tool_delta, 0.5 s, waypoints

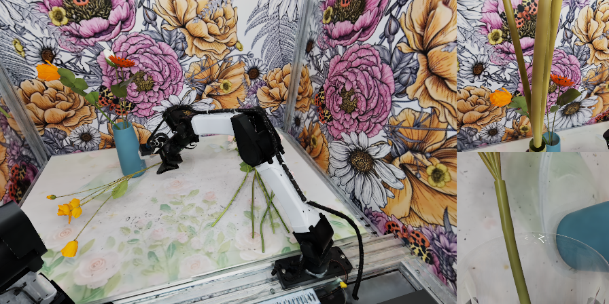R -260 525 682, -71 71 0, -46 -46 76, 70. L -460 56 428, 0 1 100, 100 -1 0, 4. Camera 633, 0 57 82, 100 0 0

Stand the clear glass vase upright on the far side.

R515531445488539522460 L500500500500500500496
